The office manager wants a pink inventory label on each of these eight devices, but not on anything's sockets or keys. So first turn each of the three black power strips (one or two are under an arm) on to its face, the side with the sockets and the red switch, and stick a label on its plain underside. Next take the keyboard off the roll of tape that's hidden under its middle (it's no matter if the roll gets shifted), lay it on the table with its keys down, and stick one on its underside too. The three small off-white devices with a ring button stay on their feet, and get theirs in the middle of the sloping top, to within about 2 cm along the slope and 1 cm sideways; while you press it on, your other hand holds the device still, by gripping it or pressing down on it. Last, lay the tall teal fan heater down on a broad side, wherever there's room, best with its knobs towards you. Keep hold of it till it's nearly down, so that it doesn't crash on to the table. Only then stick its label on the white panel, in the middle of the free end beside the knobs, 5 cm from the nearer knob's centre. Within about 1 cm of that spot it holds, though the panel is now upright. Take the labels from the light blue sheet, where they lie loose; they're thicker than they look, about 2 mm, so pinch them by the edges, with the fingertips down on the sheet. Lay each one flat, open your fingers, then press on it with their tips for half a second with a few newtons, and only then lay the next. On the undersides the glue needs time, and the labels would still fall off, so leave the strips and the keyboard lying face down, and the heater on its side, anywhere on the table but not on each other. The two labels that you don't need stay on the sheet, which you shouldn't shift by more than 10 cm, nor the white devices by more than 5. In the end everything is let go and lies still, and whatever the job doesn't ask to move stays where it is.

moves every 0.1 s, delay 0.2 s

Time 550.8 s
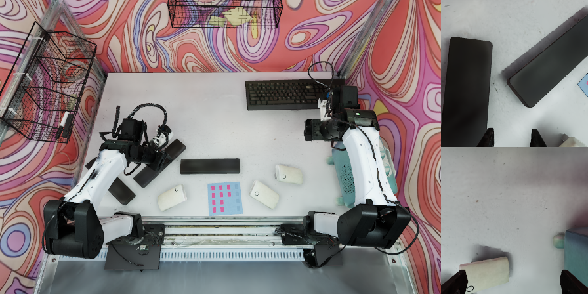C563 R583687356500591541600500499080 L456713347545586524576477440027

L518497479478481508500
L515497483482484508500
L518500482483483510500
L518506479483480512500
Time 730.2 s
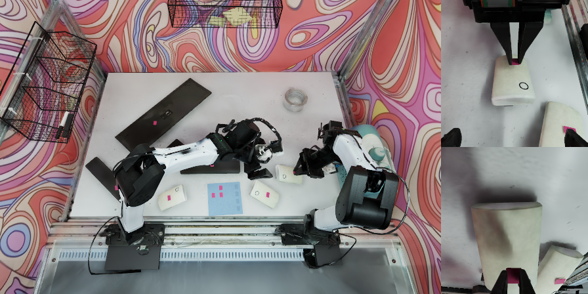C563 R570721335457590499500499400011 L545709336575566495497496400086

R499498497 L511523500503498500500
R499498496 L508518500503498500500
R499498496 L507515501503498500500
R499499497 L506513501503498500500
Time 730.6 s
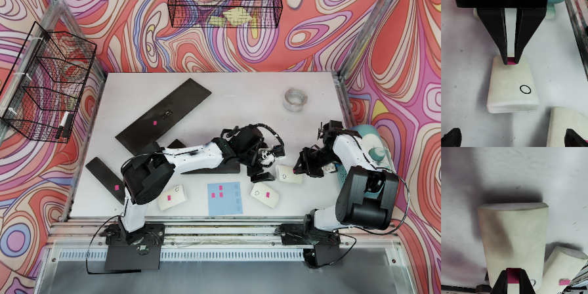C563 R570721336457590501499500400011 L548715336575566495497496400086

R499500498 L506514501503498500500
L505514500502498500500
L505514500502498500500
L504514500502497500500
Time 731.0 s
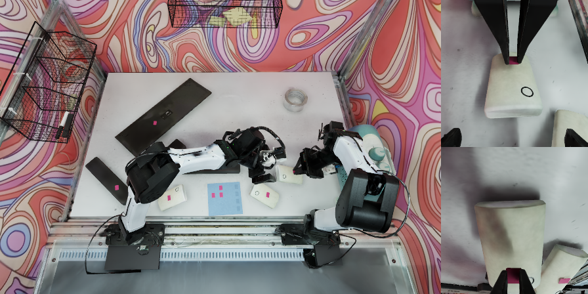C563 R569721335457590502497501400011 L550718336576565495496497400086

L504513500502498500500
L503510500502498501500
L502507501502498501500
L502505501502498500500
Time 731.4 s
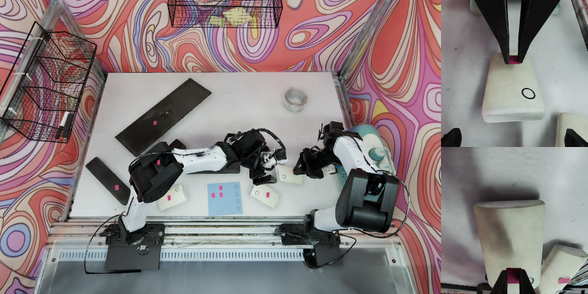C563 R569721335456590502497500400011 L551720336576565495497497400086

L502504501503498500500
L502504500503498500500
L501505500
L500505500
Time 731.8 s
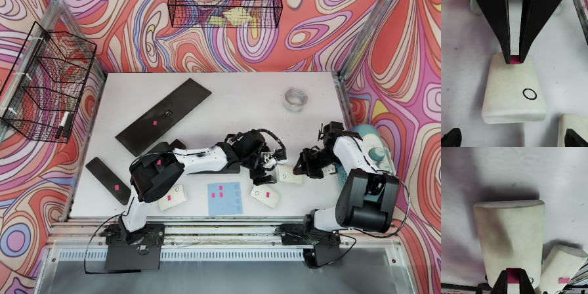C563 R569721335456590502497500400011 L551721336576565496497498400086

L499503501
hold
hold
hold
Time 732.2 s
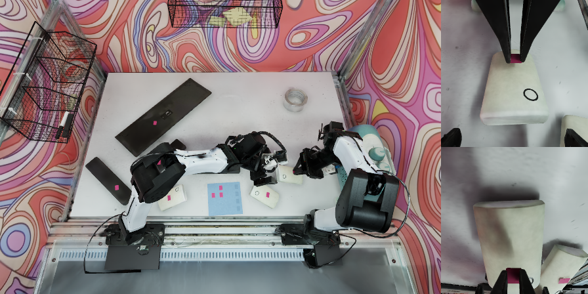C563 R569721335456590502497500400011 L551722336576565498498499400086

hold
R500501500500499500491 L506503499499499500500
R499502500 L512506499499498500500
R499503501 L515507499
R499503501 L516503501501498499500
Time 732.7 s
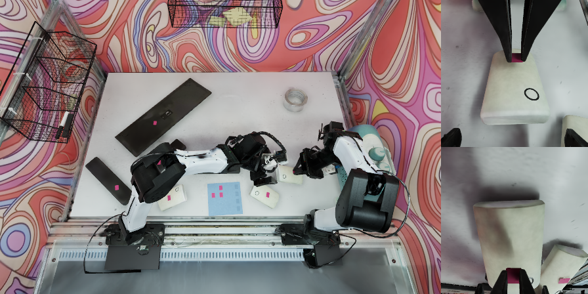C563 R569721335456590502497500400011 L551723336575566499499499400086

R498503502500498500491 L516496504502498498500
R498504502 L515493506502498497500
R498505503 L515494505502498497500
R498506503501498500491 L514496504501498498500
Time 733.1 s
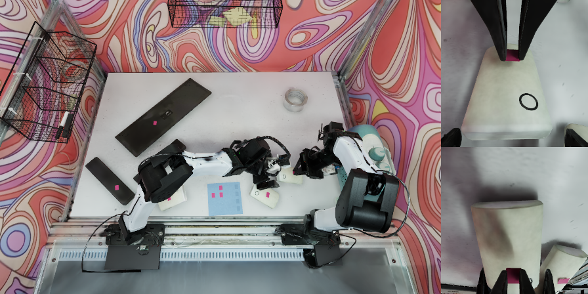C563 R569721335456590501497500400011 L554727334574567499500498400086

R497507504 L513497503
R497507504501497500491 L512496503
R497505504501497500491 L510494504
R498505504 L508493504
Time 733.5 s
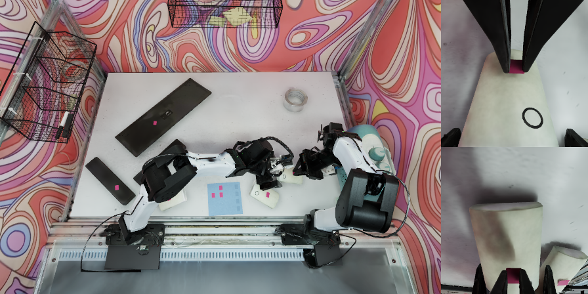C563 R569722334456590501497500400011 L557729335574567500502498400086

R498504504 L507492503502500497500
R498504503 L506491503502500497500
R498504503 L506492503
R498503503 L505493502
